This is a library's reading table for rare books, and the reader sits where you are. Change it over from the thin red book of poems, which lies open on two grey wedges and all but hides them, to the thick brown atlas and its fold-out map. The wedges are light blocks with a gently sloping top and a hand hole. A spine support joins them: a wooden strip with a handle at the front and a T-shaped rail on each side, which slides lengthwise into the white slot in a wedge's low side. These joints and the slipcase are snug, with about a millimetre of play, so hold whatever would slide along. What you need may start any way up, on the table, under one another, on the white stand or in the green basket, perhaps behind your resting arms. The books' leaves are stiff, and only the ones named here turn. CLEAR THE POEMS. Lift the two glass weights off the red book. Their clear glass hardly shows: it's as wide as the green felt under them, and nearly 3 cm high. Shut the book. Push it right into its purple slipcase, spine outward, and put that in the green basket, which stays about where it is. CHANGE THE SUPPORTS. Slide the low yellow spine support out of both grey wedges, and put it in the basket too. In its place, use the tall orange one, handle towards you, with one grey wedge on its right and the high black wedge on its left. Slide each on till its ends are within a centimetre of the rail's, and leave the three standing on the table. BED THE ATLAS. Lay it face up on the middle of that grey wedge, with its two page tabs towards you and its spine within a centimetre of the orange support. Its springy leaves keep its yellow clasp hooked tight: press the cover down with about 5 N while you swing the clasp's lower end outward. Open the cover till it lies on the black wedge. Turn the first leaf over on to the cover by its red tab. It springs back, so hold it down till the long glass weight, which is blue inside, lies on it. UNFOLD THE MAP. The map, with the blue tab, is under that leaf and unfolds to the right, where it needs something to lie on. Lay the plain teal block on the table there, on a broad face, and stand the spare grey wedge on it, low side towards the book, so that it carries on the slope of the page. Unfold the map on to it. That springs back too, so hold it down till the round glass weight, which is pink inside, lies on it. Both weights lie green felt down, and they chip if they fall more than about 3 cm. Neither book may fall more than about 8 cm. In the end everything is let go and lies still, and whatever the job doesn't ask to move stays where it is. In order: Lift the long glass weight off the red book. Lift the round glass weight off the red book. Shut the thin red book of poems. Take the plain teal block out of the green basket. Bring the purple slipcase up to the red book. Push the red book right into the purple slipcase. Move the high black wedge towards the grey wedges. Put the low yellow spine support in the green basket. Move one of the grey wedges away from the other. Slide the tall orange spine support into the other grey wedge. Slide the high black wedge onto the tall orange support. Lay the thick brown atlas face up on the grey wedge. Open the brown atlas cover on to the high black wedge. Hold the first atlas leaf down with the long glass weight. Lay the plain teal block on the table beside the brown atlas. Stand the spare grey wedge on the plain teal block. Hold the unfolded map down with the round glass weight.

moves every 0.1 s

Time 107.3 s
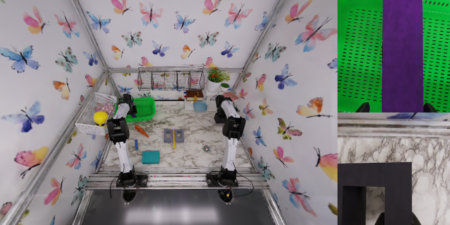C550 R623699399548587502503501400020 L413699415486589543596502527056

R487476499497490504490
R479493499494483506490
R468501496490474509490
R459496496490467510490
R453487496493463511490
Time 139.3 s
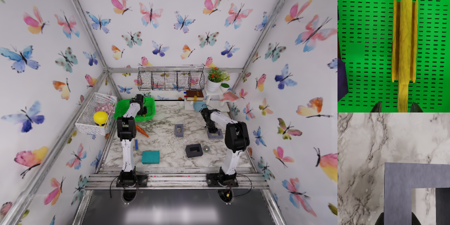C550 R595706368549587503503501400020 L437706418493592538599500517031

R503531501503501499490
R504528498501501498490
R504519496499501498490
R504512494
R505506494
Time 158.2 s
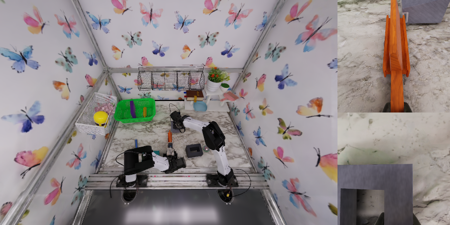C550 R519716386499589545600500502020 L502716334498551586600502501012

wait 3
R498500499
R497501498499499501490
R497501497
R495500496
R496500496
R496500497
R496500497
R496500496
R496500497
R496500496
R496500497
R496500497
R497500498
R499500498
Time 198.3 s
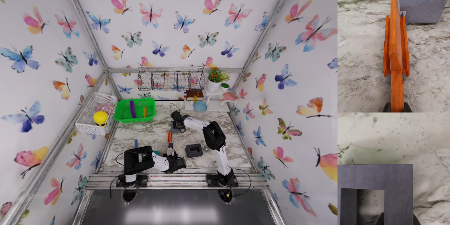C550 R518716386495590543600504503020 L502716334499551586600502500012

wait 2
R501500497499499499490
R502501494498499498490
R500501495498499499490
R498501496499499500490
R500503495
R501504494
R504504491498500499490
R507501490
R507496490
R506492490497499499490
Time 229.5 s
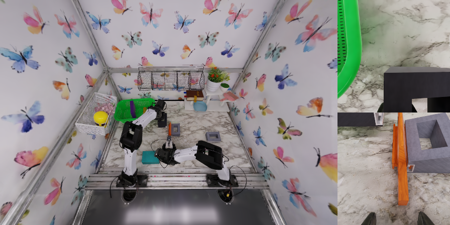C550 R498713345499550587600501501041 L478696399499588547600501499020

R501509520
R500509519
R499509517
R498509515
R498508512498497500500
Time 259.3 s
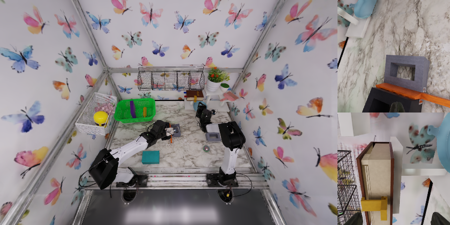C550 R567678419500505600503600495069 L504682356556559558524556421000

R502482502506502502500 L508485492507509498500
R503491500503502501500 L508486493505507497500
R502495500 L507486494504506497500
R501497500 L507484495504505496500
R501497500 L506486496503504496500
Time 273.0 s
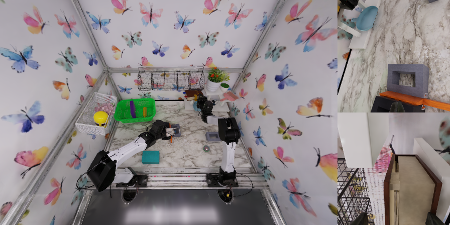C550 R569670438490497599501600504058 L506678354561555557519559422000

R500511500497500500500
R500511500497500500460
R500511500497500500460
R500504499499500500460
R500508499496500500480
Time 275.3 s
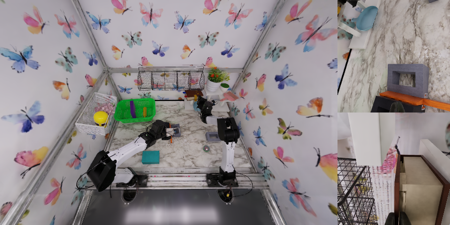C550 R569669438492492599500600508004 L506678354561555557519559422000

R498502484499515500496
R498502483498515500496
R497502483498516500496
R497501483498516500496
R497501483498515500496
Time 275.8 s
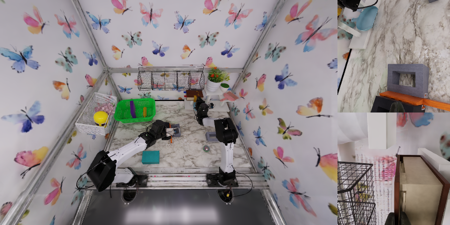C550 R567669433512491599502600509004 L506678354561555557519559422000

R497501483498514500496
R499501487498510500496
R500501490498506500496
R500500492498504499514
R500500493498503499512
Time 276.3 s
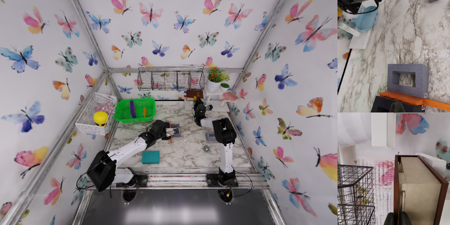C550 R567669431520491598502600508006 L506678354561555557519559422000

R500499493498502499510
R500493495
R500491496
R500490498
R500490499
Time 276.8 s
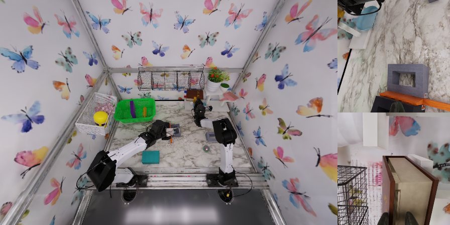C550 R567672429521496598504600504016 L506678354561555557519559422000

R500490499503500501500
R499491494503500501511
R498492490503500501511
R498492491503500501506
R500486492504498502531
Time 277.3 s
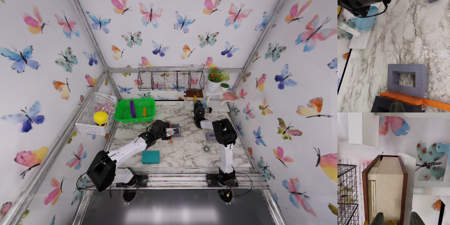C550 R566677427521501598505600498033 L506678354561555557519559422000

R502478494506496503531
R504476494506495504517
R504477496506494505535
R505479498505494505535
R507482498505493505519
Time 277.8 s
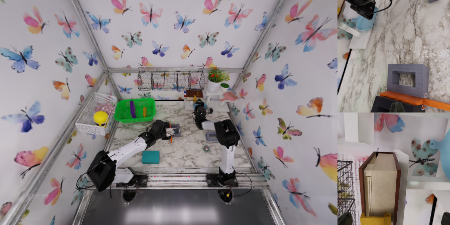C550 R567678424516505599506600494090 L506678354561555557519559422000

R506480500506495505500
R503478501507496506500
R501475502508497506500
R500474502509498506500
R501473502509499505500
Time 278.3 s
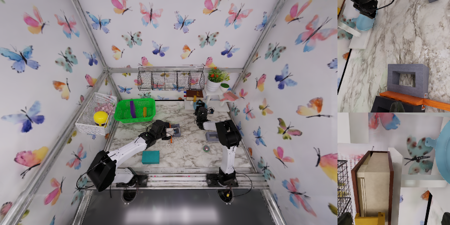C550 R567680423513508599506599492091 L506678354561555557519559422000

R502473502509499505500
R503475502509500504500
R503478502508500504500
R501485502506500502500
R500492502503500501500
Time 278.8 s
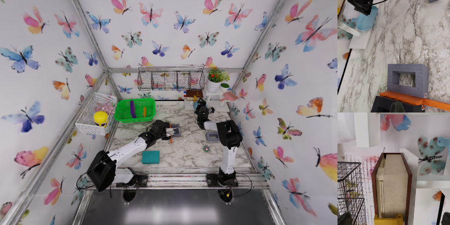C550 R568674423512502599502600498091 L506678354561555557519559422000

R499495501
R499497501
R499498501
R499499501
hold
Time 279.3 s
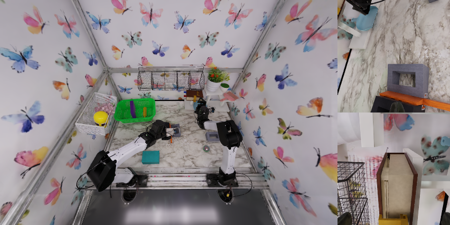C550 R568673424512500599501600500091 L506678354561555557519559422000

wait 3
R500502503500499500500
R501502506
R500502509500497500500
R501506510499497500500
R501512511498497499500
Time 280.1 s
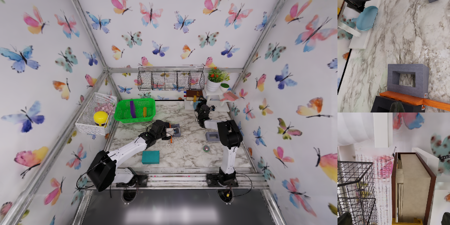C550 R568668426511496599500600504091 L506678354561555557519559422000

R501518511496496499500
R499522512495496499500
R499526511494497498500
R499527511494497498500
R499528511494497498500
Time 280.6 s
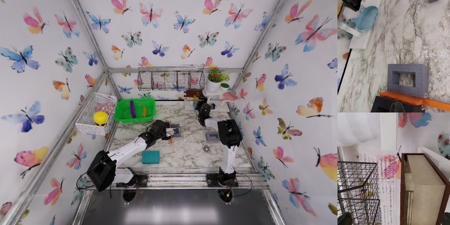C550 R569666429508494600500600506091 L506678354561555557519559422000

R499527512494498498500
R500527512494499498500
R499526512494499498500
R500527512493499498500
R500528512493499498500
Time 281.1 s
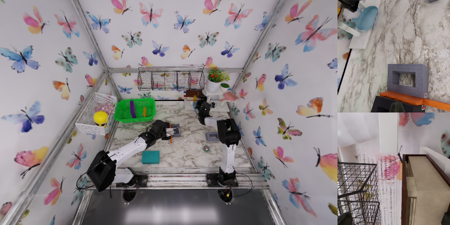C550 R569666432507494600500600507091 L506678354561555557519559422000

R500529513493499498500
R500530513493499498500
R500530513493499498500
R500530510493499498500
R500530507493499498500
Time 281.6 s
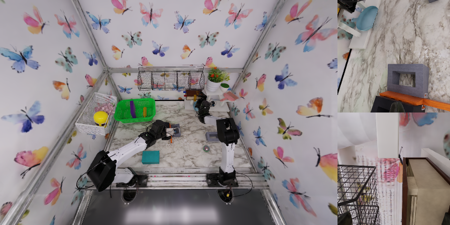C550 R569666435507494600500600507091 L506678354561555557519559422000

R500529505493499498500
R500529504493499498500
R500529504493499498500
R500529503493500498500
R500528502493500498500
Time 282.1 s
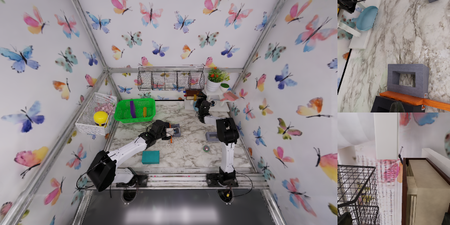C550 R569666436506492600500600508091 L506678354561555557519559422000

R500500500500500500500
R500500500
hold
hold
R500502500499500500479
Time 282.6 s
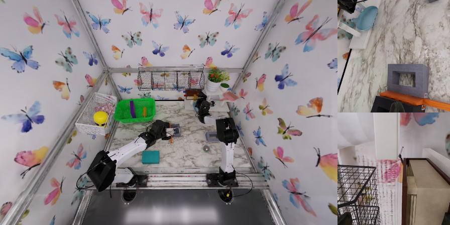C550 R569667436506493600500600507086 L506678354561555557519559422000

R500503501499500500479
R500500501501500500466
R500495501502500500477
R500492501504500501465
R501486500505501501477
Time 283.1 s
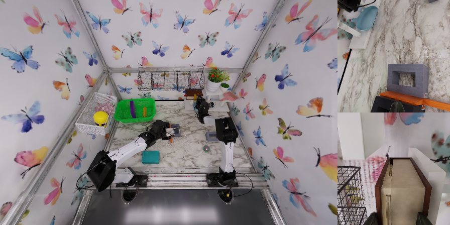C550 R569672437506497600500600503032 L506678354561555557519559422000

R501485501506501501471
R501489501504501501482
R501491501504501501481
R501497500502501500491
hold
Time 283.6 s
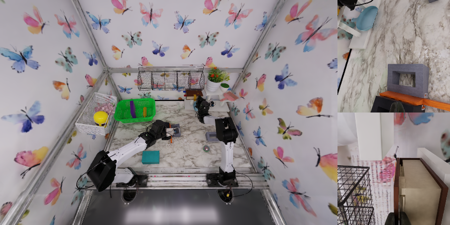C550 R569669437506493600500600507004 L506678354561555557519559422000

hold
hold
hold
hold
hold
hold
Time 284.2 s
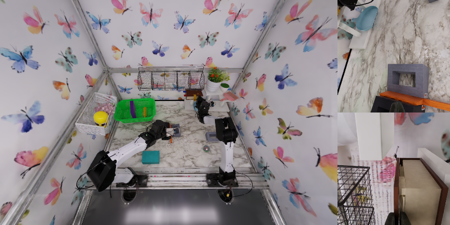C550 R569669437506493600500600507004 L506678354561555557519559422000

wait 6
R500500498
R500502497
R501502494
R501502491
R501503489
R501502487
R502502486497500500496
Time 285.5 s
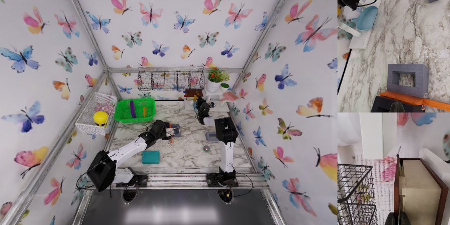C550 R569669436506489599500599511004 L506678354561555557519559422000

R502502485496500500496
R501501489496500500496
R501502492496500500496
R500502494496500500514
R500502494496500500512
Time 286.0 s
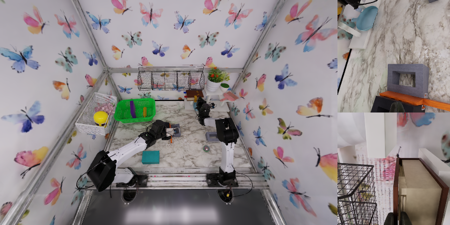C550 R570670433506490599500600510011 L506678354561555557519559422000

R500502495496500500510
R500496495
R500495496
R500495497
R500495499
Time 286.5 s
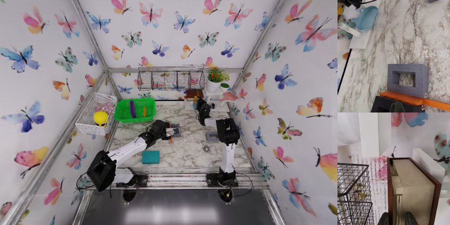C550 R570670432506494600501600506016 L506678354561555557519559422000

R500496499
R499496495501501501507
R499496491501501501507
R499495492
R499489493503499501512
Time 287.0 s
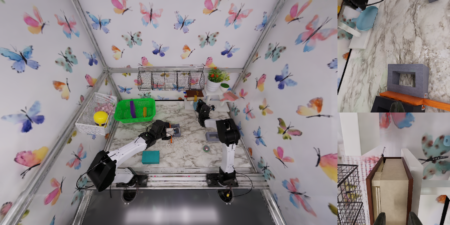C550 R570676430507500600502600500024 L506678354561555557519559422000

R499481495505497501512
R499480495504495501540
R500482497502493501536
R500484499501492501521
R500486500500492501524
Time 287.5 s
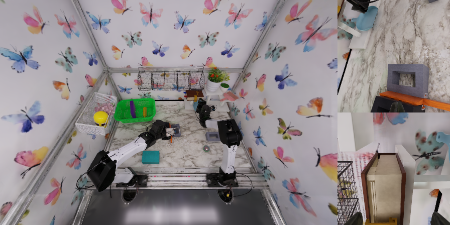C550 R570676428503505600502600494074 L506678354561555557519559422000

R502488501500492501523
R500487501502493501512
R499485501504495501500
R498482501505496502500
R498480502506497502500
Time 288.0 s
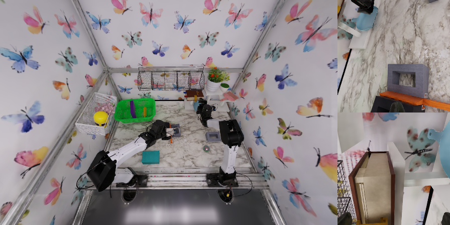C550 R570679428499511599503599489091 L506678354561555557519559422000

R499478502507498502500
R500477502508498502500
R501477502508499501500
R501480502507499501500
R501485502505500501500
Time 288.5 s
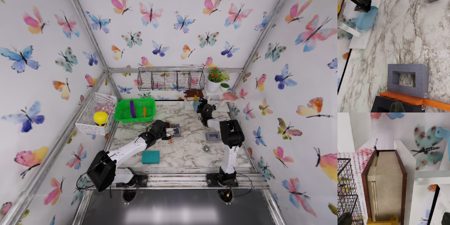C550 R570675428497507600501600493091 L506678354561555557519559422000

R500491502503500500500
R500495502
R500497502
R500497502
hold
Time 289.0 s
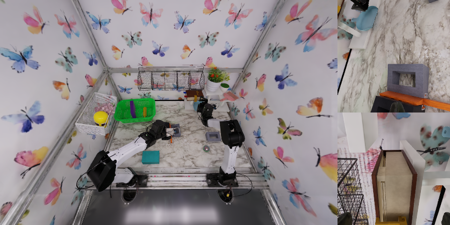C550 R570673428497505600501600495091 L506678354561555557519559422000

hold
R500503500
R500503500
R500503500
R500503500
R500503500
R500503500
R500503500
R500503500
R500503500
R500503500
R500502500
R500502500
R500502500
R500502500
R500502503500499500500
R500503506
R500502506
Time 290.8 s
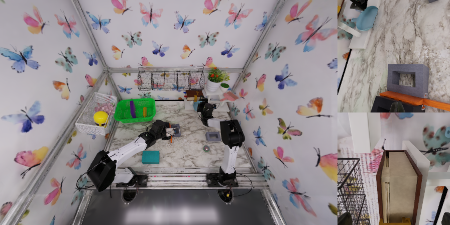C550 R570671429497503600501600497091 L506678354561555557519559422000

R500505508500499500500
R499511509499498500500
R499514508
R499515508
R498514509499498500500
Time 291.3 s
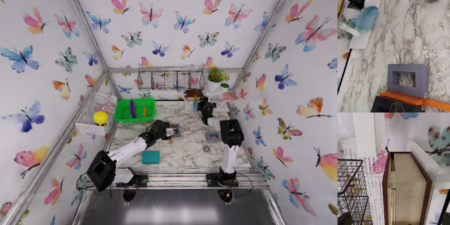C550 R570671431496502600501600498091 L506678354561555557519559422000

R498512508
R499513505
R500512503
R500511502
R499510502
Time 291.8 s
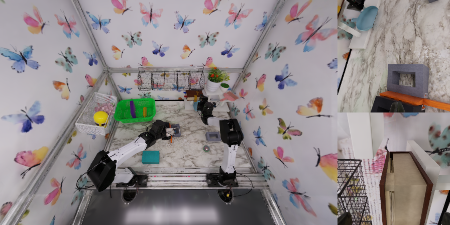C550 R570671432495502600501600498091 L506678354561555557519559422000

R499510502
R499509502
R500505502
hold
R500496500
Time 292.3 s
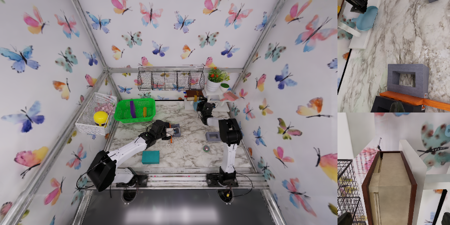C550 R570675433494504600501600496091 L506678354561555557519559422000

R500496500
R500497500
hold
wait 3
R500499502
R500500505
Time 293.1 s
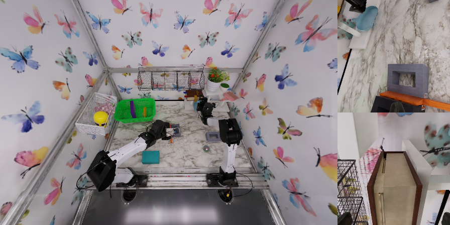C550 R570674433494502600501600498091 L506678354561555557519559422000

R499500507501500500500
R499504508
R500508507
R500507507500500500500
R500506508
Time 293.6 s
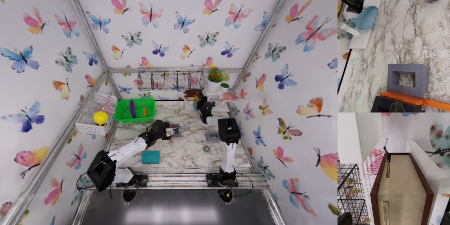C550 R570672436494500600501600500091 L506678354561555557519559422000

R500505508
R500505505
R500504503
R500505501
R500506501
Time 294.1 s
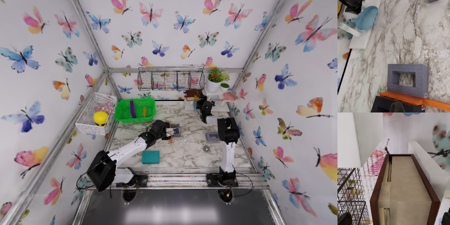C550 R569672438494499600500600501091 L506678354561555557519559422000

R500507501
R500507500
R500506500
R500504500
R501503500
R501503500
R500503500
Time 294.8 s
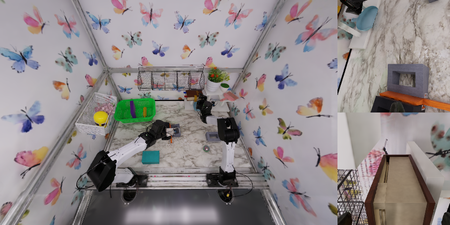C550 R570673438494499600501600501091 L506678354561555557519559422000

R500503500
R499503500
R499502500
hold
hold
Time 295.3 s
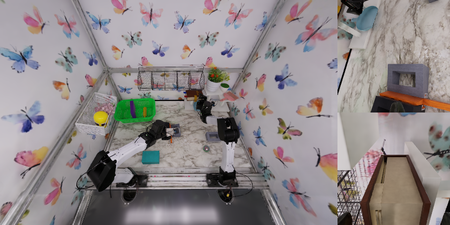C550 R570674438494500600501600500091 L506678354561555557519559422000

hold
hold
R500499500501500500482
R500500500501500500482
R500500500501500500490
hold
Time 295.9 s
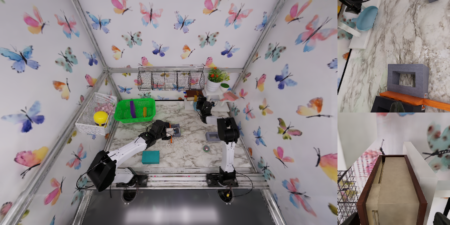C550 R570674438494501600501600499074 L506678354561555557519559422000

R500497499
R500497499
R500497499501500500484
R500498499501500500484
R500498499501500500491
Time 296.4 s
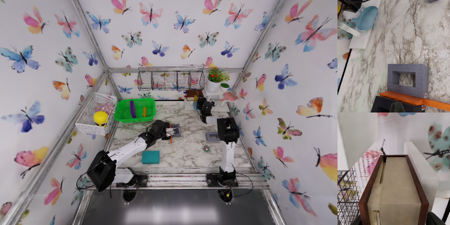C550 R570674438494500600501600500059 L506678354561555557519559422000

hold
hold
hold
R500501499499500500460
R500502499499500500460
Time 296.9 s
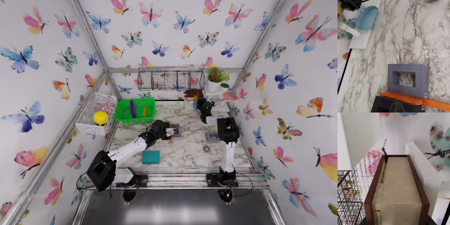C550 R570674438494499600501600501045 L506678354561555557519559422000

R500501500499500500460
R500501500499500500460
R500501500499500500460
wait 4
R500493499502500500490
R499485498505500500490
R499482497506500500490
R499480497506500500490
R500480497506500500490
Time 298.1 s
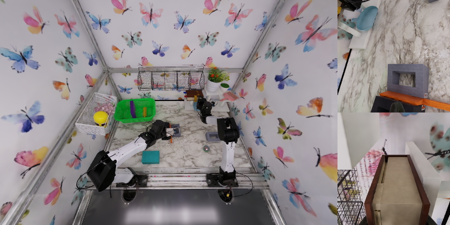C550 R570674438494499600501600501045 L506678354561555557519559422000

R500480498506500500490
R501480498506500500490
R501480498506500500490
R501480498506500500490
R500480498506500500490
R500480498506500500490
R500481498505500501490
R501481498505500501490
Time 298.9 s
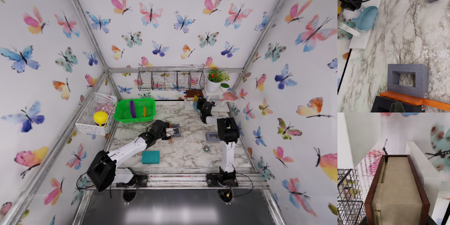C550 R570673437494499600502600501045 L506678354561555557519559422000

R500482499505500501490
R500482499505500502490
R500484500505500502490
R500486500504500502490
R500489500503500502490
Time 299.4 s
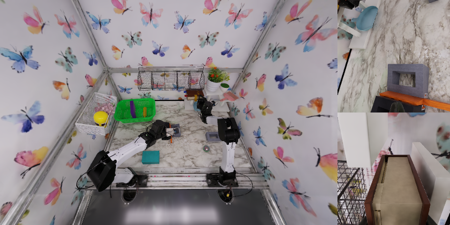C550 R570671437494496600502600504045 L506678354561555557519559422000

R500493501
R500495501
R500497501
R500497501
R500498501
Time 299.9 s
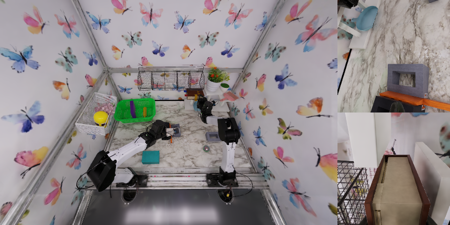C550 R570670437494495600501600505045 L506678354561555557519559422000

R500498501
R500497501
R500498501
hold
hold
